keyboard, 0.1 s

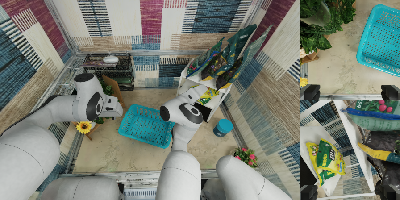R 257 549 479, 72 30 63, 42 -90 -5, 78. L -249 582 358, -1 100 0, 100 1 1, 78. Camera 889, -1 77 63, 100 2 0

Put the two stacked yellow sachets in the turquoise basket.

R> d2 f22 w4 k1 q1 l3
